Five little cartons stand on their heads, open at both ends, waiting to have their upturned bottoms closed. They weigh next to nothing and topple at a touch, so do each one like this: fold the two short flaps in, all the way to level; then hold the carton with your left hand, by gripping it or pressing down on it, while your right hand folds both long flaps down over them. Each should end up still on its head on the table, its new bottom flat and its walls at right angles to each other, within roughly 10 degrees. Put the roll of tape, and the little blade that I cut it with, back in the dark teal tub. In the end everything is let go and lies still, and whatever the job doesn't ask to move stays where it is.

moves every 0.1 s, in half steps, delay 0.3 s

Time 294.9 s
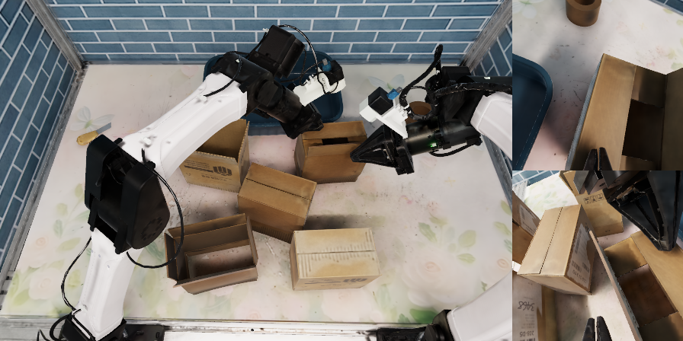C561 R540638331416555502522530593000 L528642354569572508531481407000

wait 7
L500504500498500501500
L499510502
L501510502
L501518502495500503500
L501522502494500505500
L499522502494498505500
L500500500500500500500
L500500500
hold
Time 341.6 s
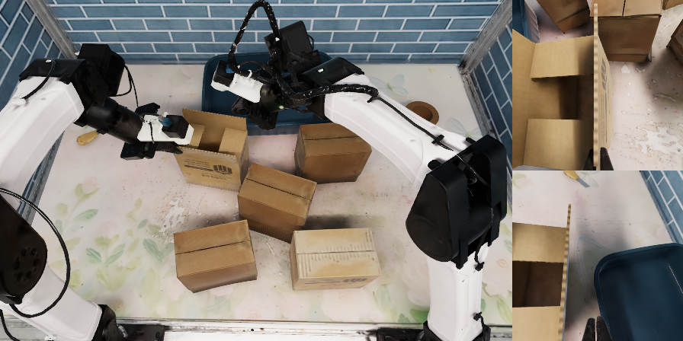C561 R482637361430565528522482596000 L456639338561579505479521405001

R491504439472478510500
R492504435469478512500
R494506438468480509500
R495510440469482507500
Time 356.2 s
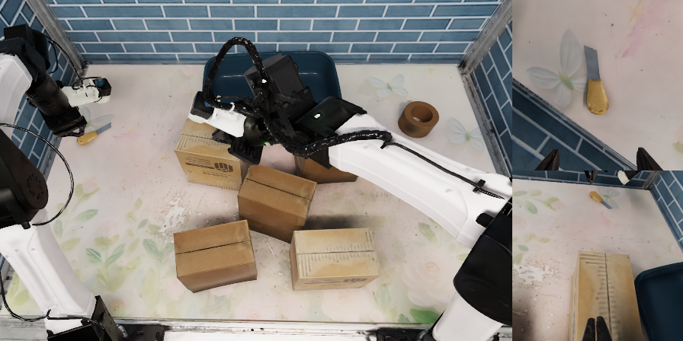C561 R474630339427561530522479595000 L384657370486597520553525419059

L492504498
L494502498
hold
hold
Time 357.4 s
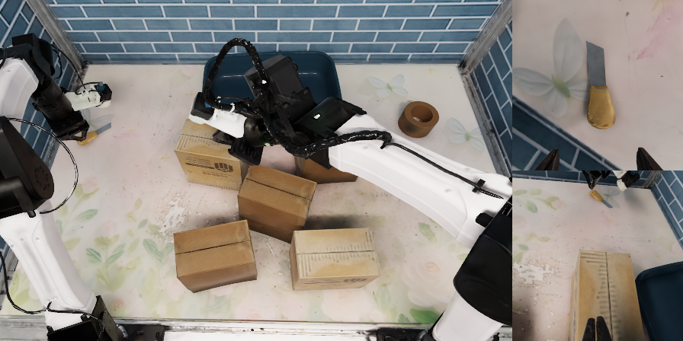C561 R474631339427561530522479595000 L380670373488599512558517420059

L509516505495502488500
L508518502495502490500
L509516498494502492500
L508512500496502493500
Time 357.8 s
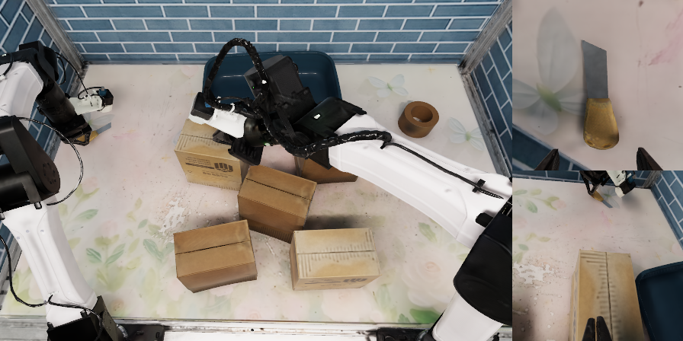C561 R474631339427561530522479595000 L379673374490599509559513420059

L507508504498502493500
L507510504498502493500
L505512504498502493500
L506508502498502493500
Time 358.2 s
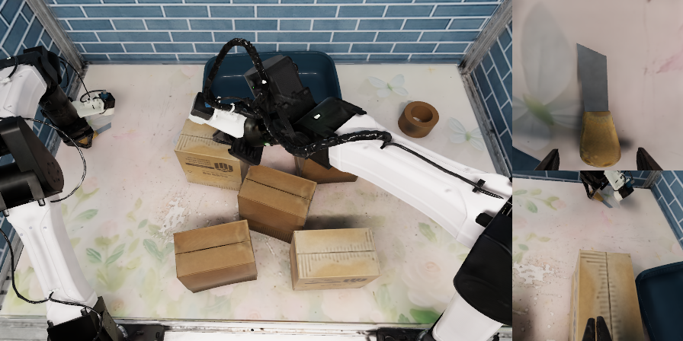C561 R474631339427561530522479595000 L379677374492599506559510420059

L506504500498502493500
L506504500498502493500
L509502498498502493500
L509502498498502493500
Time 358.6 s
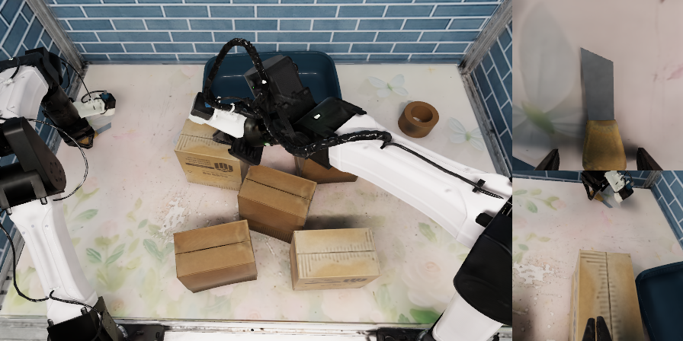C561 R474631339427561530522479595000 L379679374493600505560509420059

L509502498500502494500
L507502498
L507502498
L505502497
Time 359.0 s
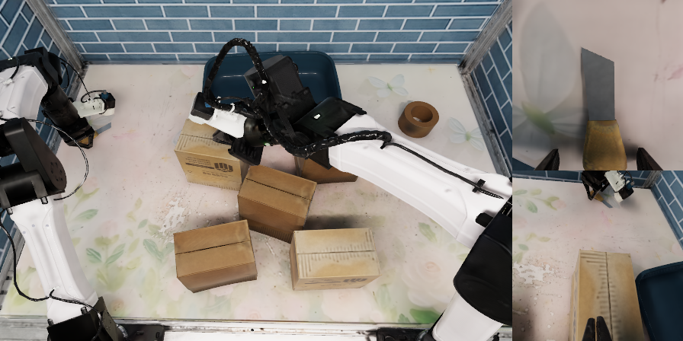C561 R474631339427561530522479595000 L379679375494600505560508420059

L503502497
L501502496
hold
L501502496
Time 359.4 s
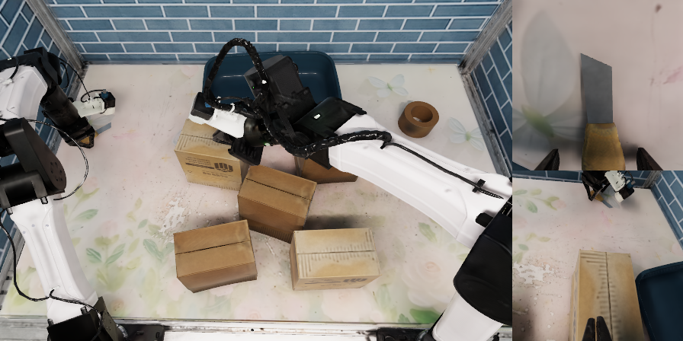C561 R474631339427561530522479595000 L379679375496600506560507420059

R547504510495508496514 L501502498498500501460
R592508519487514494507 L501502498498500501460
R631504529485522494507 L501502498498500501460
R643488530485524495500 L500500500499500502469
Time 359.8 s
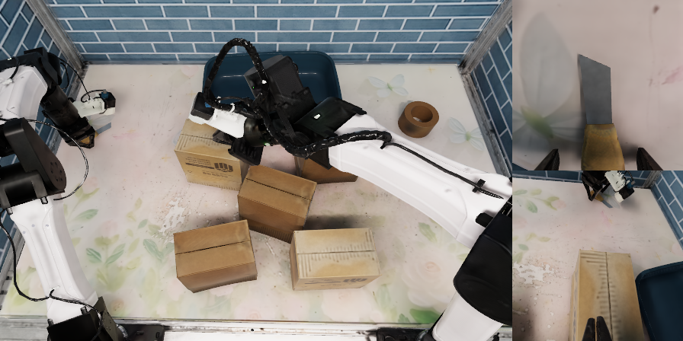C561 R474631339427561530522480595001 L380679375496600506560507420049

R637482524487520496507 L498500499499500502469
R628488517485518495505 L498500499499500502469
R628498513483518495508 L499470502506498502490
R630504512481518494506 L500440506512494502490
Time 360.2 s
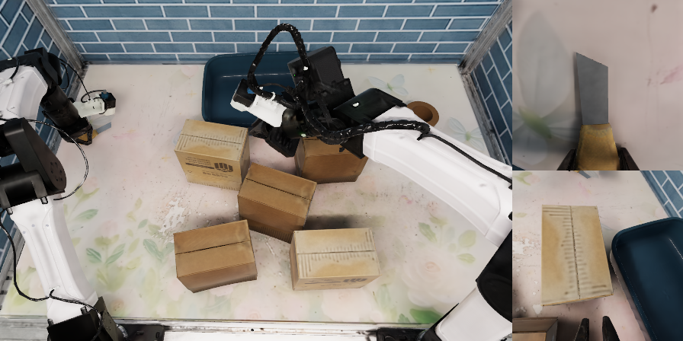C561 R498632347436567537537485592011 L380679375496600505560507420032

R628502511480518496508 L540412512516482494490
R626498512480518496505 L578382519521472485490
R621490515482518497507 L605354531529464481490
R617482520486518498505 L629340545535464479490
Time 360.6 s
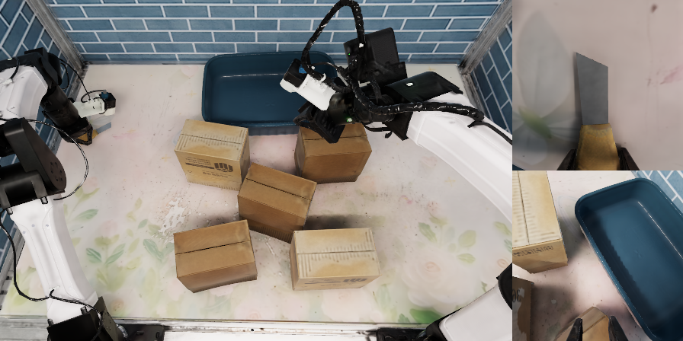C561 R521633353444572541550490586021 L380679374496600505561506421032

R617486522485520500508 L635342553542464477490
R617502522480520498506 L630352553543462475490
R614512524478520498508 L626370554543460473490
R614512524477520499505 L627386557543460473490
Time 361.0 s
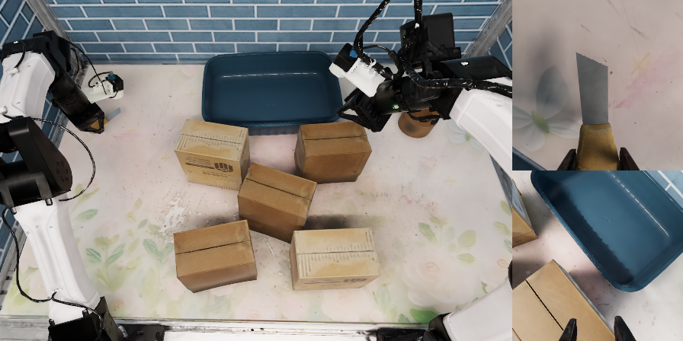C561 R543630358453575546562492578030 L397665378502599513572507431032

R614512524480520498507 L634410555540460472490
R617510527482520499505 L640424556540460470490
R620522532484520497507 L643432553538460470490
R623538537484520497500 L645432554537460467490
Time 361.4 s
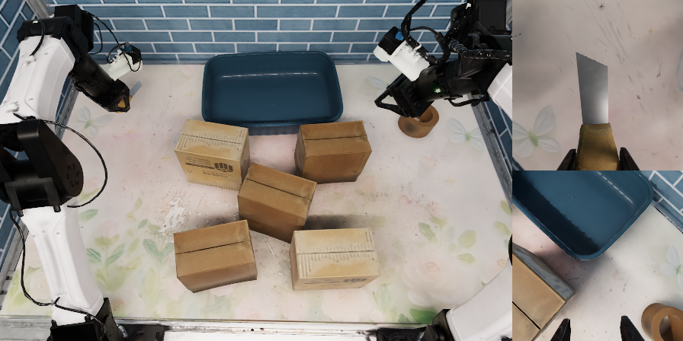C561 R561631364460579546572496569039 L414655383508597524582507443032

R614558538487524496507 L644428557539460468490
R605572540489528495505 L643424559539460468490
R562598525487526494507 L642426557539460468490
R530614517489526497505 L639426558539458468490
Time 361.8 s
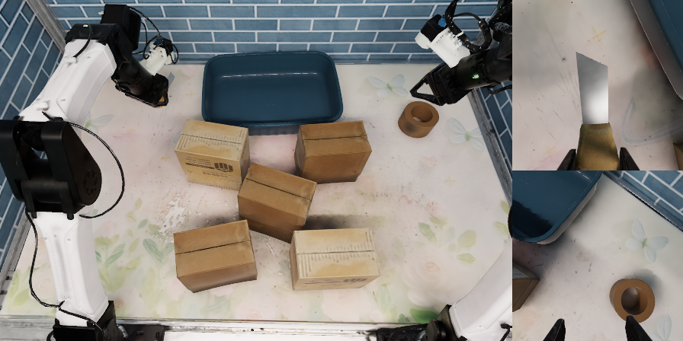C561 R585634372469582548582497557048 L440655387514593533591501458032

R500594500487516500500 L635436557534458469490
R489558495489506503500 L630446553533458468490
R490516505 L627470559528460471490
R492508506 L625492558522464475490
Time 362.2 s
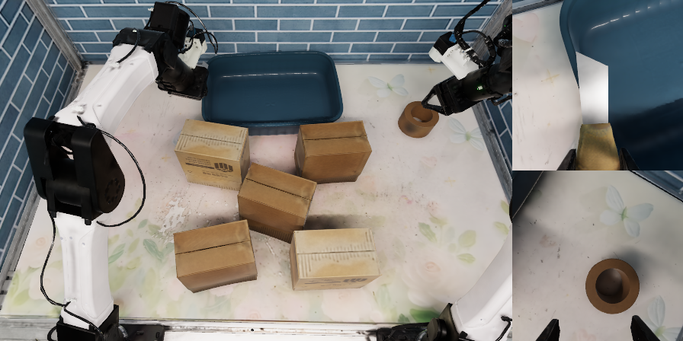C561 R593650372477587543588500547055 L464652391519588544596493471032

R493508504 L599526553516470482490
R493508504 L572552540510476486490
R493508502 L531574522501482496490
R493508502 L509580519498488501490
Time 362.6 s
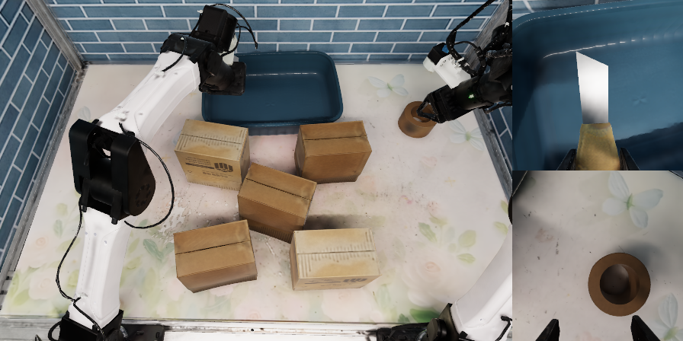C561 R593651372477587544588499547055 L485656396521583551598486483032

R493508502 L498564520499492502490
R493508502 L498546520501494502490
R496502501 L501514523507494498490
L501498525511494497490
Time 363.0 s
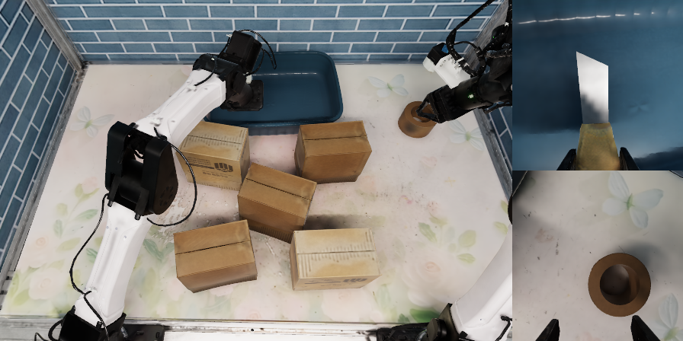C561 R593652372477587543588500547055 L489672394517587545598487488032

R498496499 L499498523511494497490
L499498523511494497490
L500498521509494498490
L499498518509494498490
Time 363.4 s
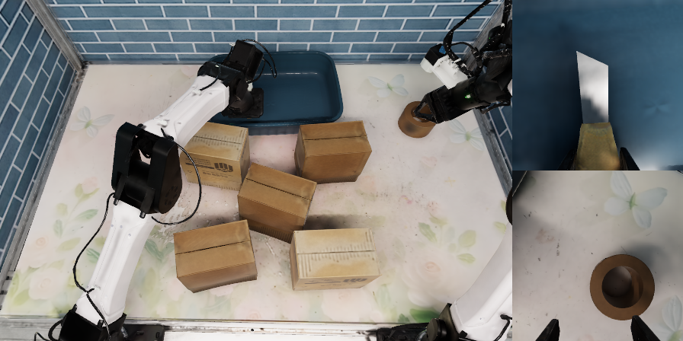C561 R592652372477587543588501547055 L489677394516589543599487488032

L499498518509494498490
L499498518509496498490
L498498514504496499490
L499500510
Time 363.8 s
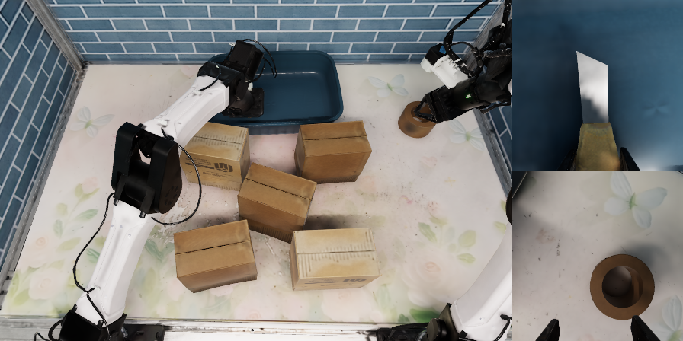C561 R592652372477588542589501547055 L489677395517588545599487489032

L498498508
L498500506
L499500504
hold
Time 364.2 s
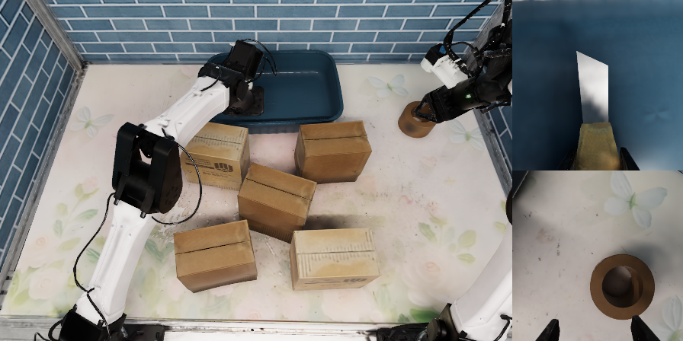C561 R592652372477588542589501547055 L489677397516587547599487490032

hold
hold
hold
hold
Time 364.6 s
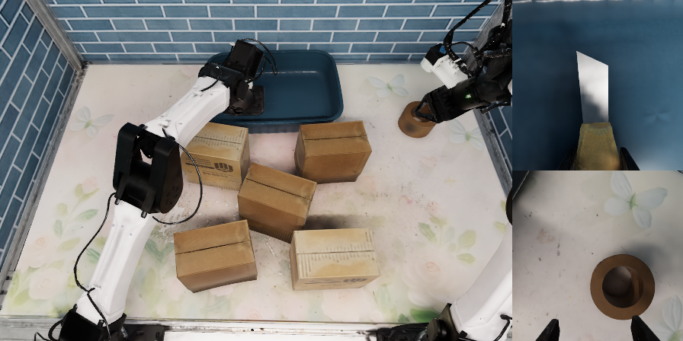C561 R592652372477587542588501547055 L489677397516587547599487490032

R496520520502502499500 L499500498500500500519
R492542539507502498500 L498500499500500500519
R489562545507502498500 L499500498500500500517
R490580541
R498574529 L500468500505500497500
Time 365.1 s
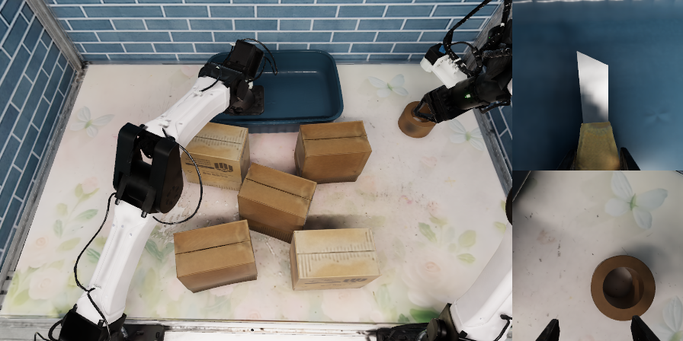C561 R592652373477587543588501547055 L489677397516586548599487491040

R503560526503502497500 L500438500507502496500
R508542521 L501426498510502495500
R507536517 L501396498512500493500
R505540510501502496500 L499368498515500492500
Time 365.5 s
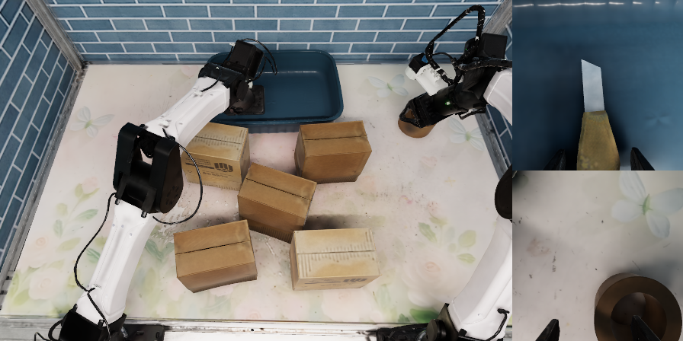C561 R588664377475587543588502547055 L489677398516586549599487491049

R505544506497502497500 L502340501522500490500
R505538506 L505350504522500490500
R505528504 L507366506520500489500
R506520500 L499370502522496490500
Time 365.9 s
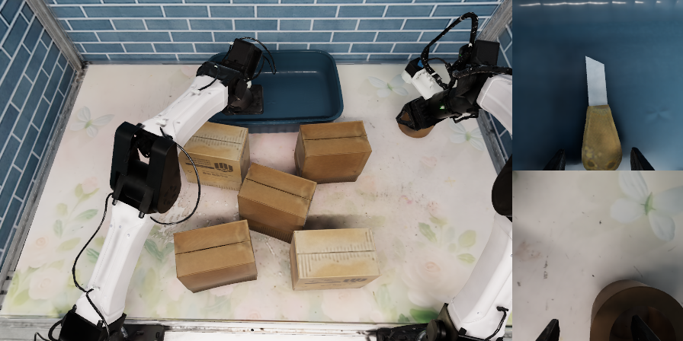C561 R588667379475586544588501547055 L488674397516586548599487491049

R506514500 L495364496522492490500
R507514498 L468358488522490490500
R508510500 L447354488524488488500
R508506502 L445372490522488490500
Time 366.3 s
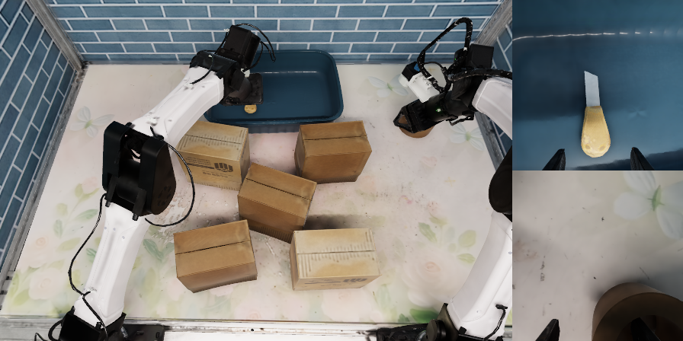C561 R588671379475587543588502547055 L487664397516584552599486492049

R508506502 L434390497521488492500
R508506502 L433408495519492493500
R508504502 L429422485514494494500
R508504502 L451420490517496493500
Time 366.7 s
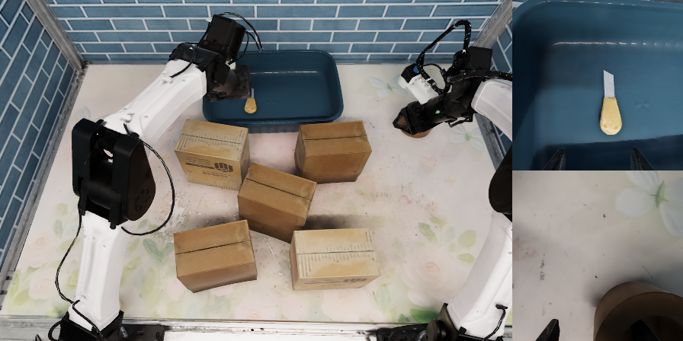C561 R588671379475587543588502547055 L478653394514581556599484498049

R504502501 L462416495519500493500
R502502499 L475420493519502493500
L478426489516504494500
L485430494514504494500
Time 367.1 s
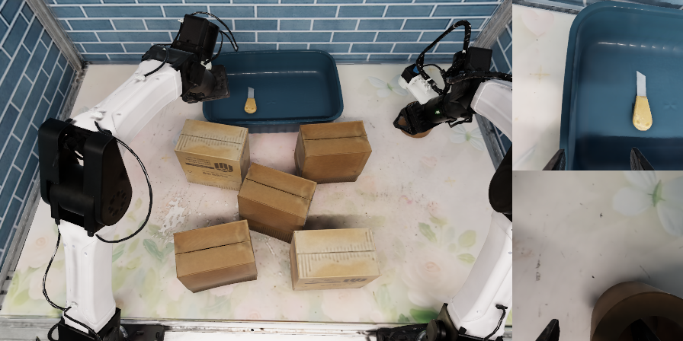C561 R589672379477587543588500547055 L465653392510582556599485505049

L489428497514504494500
L491430495514504494500
L492432491514504494500
L492430493514506494500
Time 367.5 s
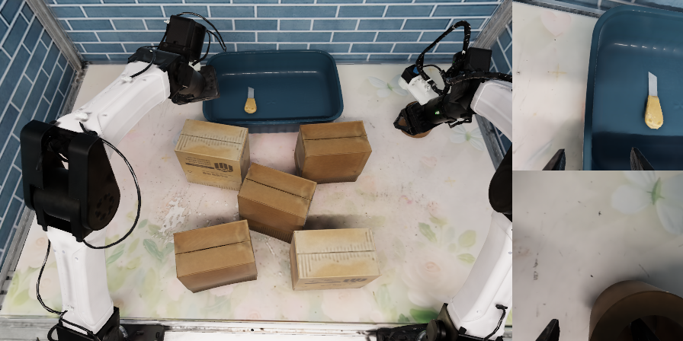C561 R589672379477587543588500547055 L461652391509582556599485507049

L493428496516506494500
L495430496516506494500
L495432494516506496500
L499432496516506496500
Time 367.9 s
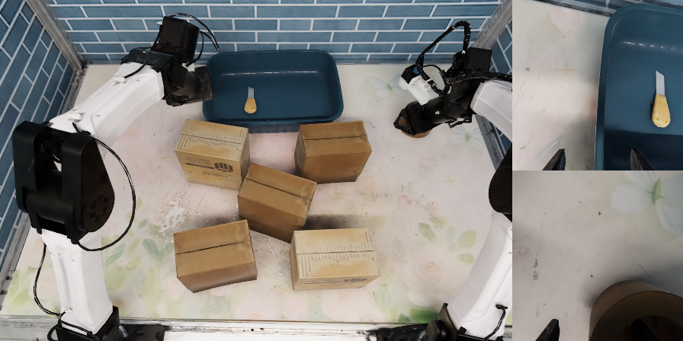C561 R589672379477587543588500547055 L458652390508583556598484509049

L504430499516506496500
L508430500516506494500
L510430501516506494500
L510432501516506494500
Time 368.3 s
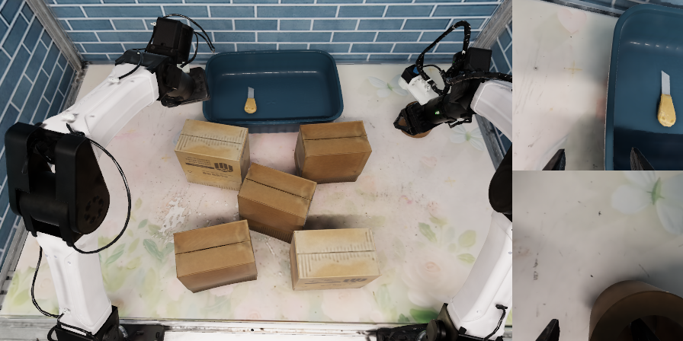C561 R589672379477587543588500547055 L455652389507583556598485509049

L508432500516506494500
L508436500514506496500
L508454502509504497500
L506482502
L503500503
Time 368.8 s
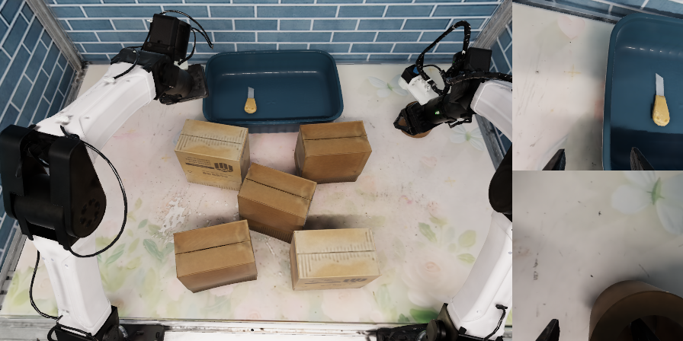C561 R589672379477587543588500547055 L456646389509580560598483508049

L503502503
L503502503
L501502502
L502506501
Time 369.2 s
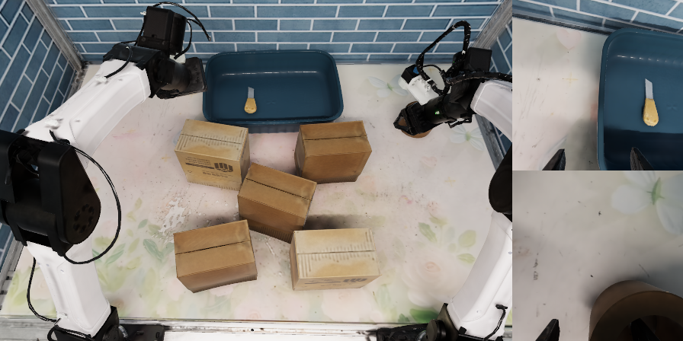C561 R589672379477587543588500547055 L456643389510578561598482506049

L501510498
L501512498
L501512498
L501510498
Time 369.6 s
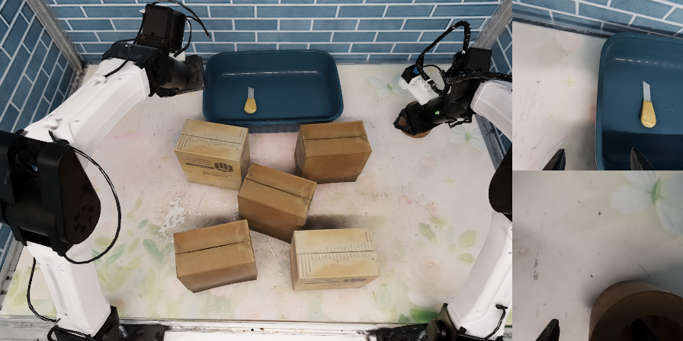C561 R589672379477587543588500547055 L456642389511578562598482506049

L501510498
L502510501
L500508500
L500508500
L500506500
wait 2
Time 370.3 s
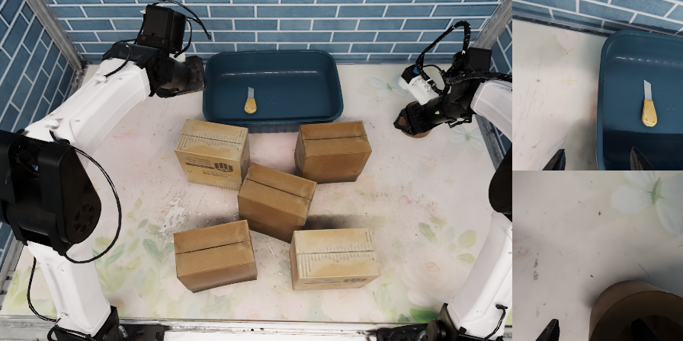C561 R589672379477587543588500547055 L456643389510578561598482506049

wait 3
R500500500498500501460
R500500500498500501460
R499500502500500500464
R499500502500500500478
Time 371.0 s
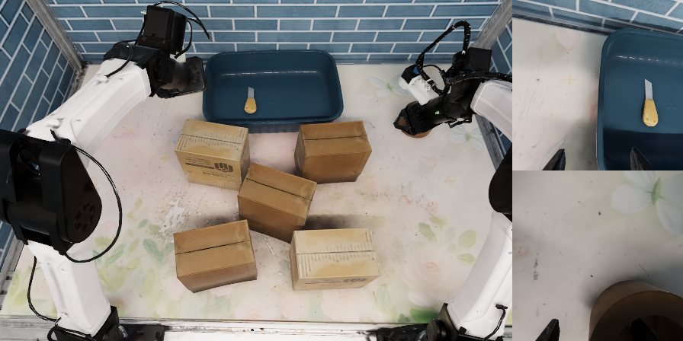C561 R589672379477587543588500547046 L456643389510579561598482506049

R499500502500500500478
R499500502500500500478
hold
hold
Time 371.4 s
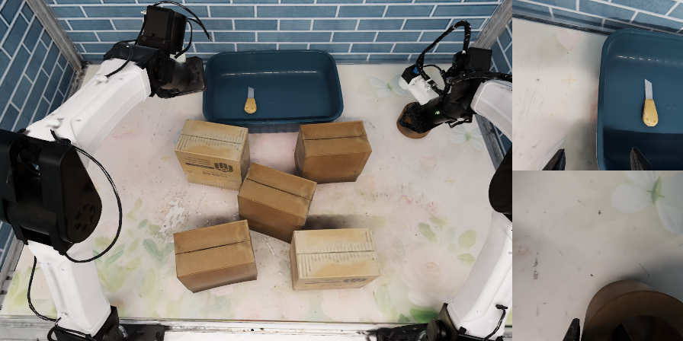C561 R589672379477587543589500547023 L456643389510579561598482506049

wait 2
R498474499502500501490
R499446496506500500490
R495404490504500501490
R491360487
R489318495510500501490
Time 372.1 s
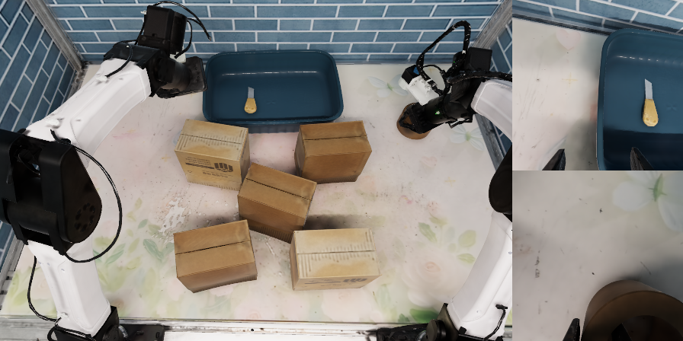C561 R589672378477588541589502546023 L456643389510579561598482506049

R484296499515500500490
R475298501516500501490
R466316496514502502490
R455344497516502503490
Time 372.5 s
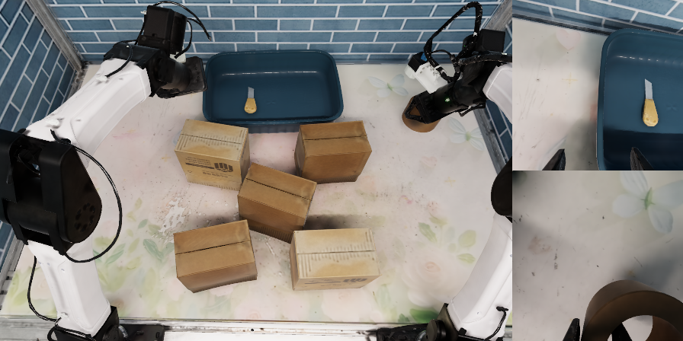C561 R588658377476588540589503546023 L456643389510579561598482506049

R450366506518504501490
R440414513516504503490
R433446522514506502490
R410476528510508501490
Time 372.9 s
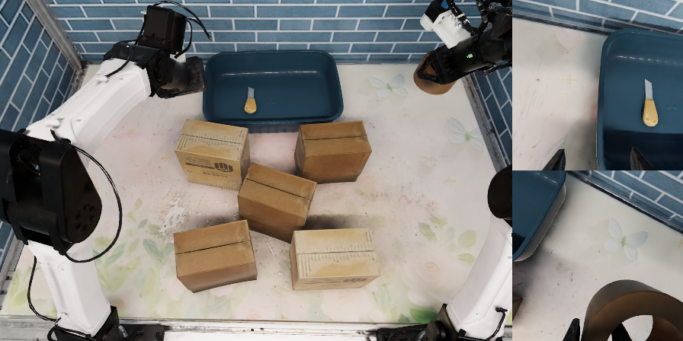C561 R583629381476583550589498546023 L456643389510579561598482506049

R390480532512510502490
R373476541518510503490
R369474548525510506490
R373478548527510506490
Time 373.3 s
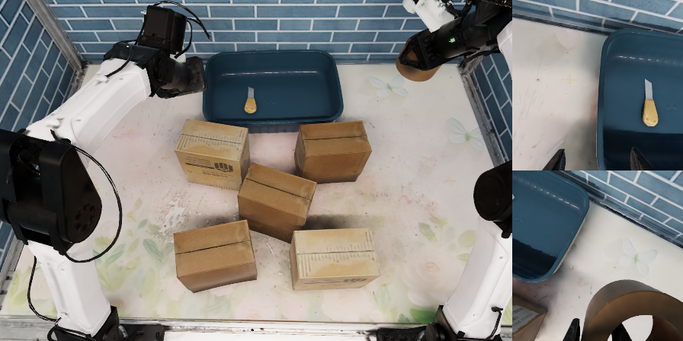C561 R566622382474582552589499546023 L456643389510579561598482506049

R379482549527512506490
R377478547529512509490
R373478548529512509490
R381486544524510509490
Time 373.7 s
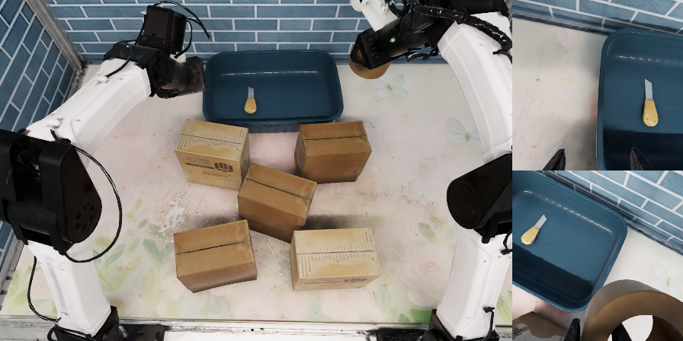C561 R544622384471579555588499548023 L456643389510579561598482506049

R388488540522508509490
R418510538513508504490
R442532539505508497490
R465560546503508497490
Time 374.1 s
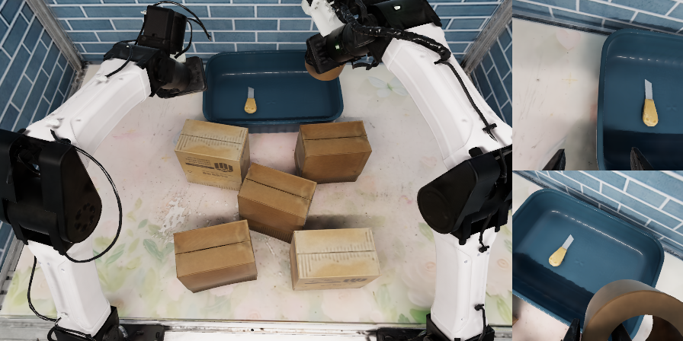C561 R521625385468575557587500549023 L456643389510578561598482506049

R479590544501508496490
R490612534501506496490
R488610540507506498490
R489602538513504500490
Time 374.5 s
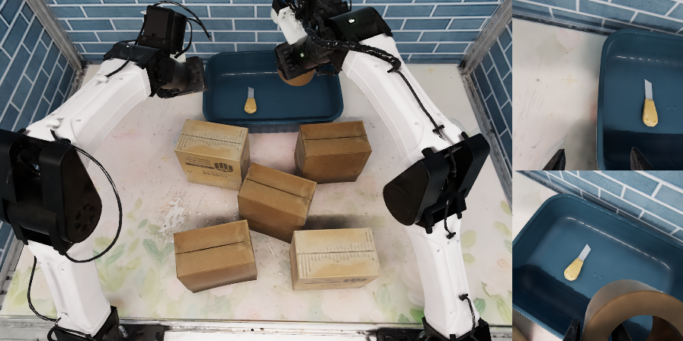C561 R509636388468578554587502549023 L456643389510578561598482506049

R490590539518504503490
R495572532518504503490
R498550527518504501490
R498520529518504501490
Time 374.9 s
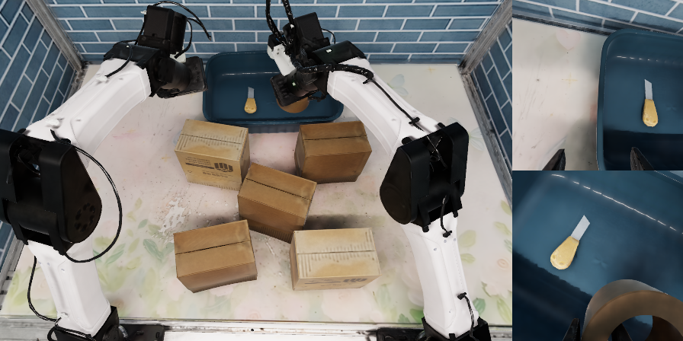C561 R509660388471583548588503548023 L456643389510578561598482506049

R498508527516504501490
R501502519513502500490
R501502517511502499490
R504502516509502498490
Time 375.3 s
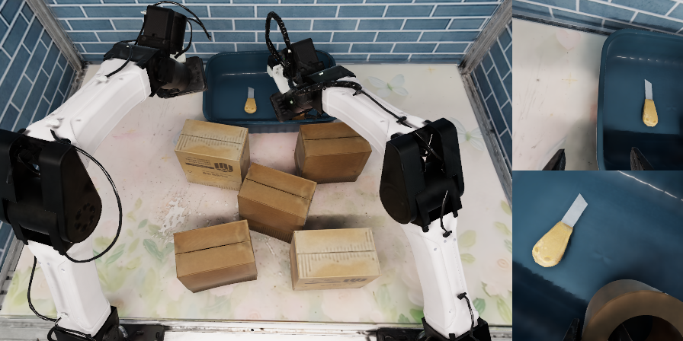C561 R508668388471582549588503548023 L456643389510578561598482506049

R504502514509502498490
R504500514509502497490
R504500514509504497490
R505500512507502498490
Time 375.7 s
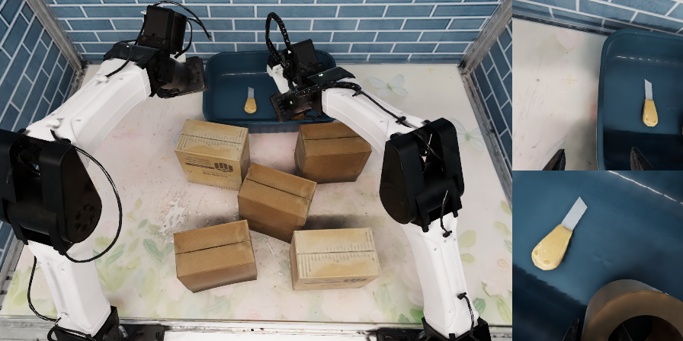C561 R508668388471582549588503548023 L456643389510578561598482506049

R504500507
R501498504
hold
hold
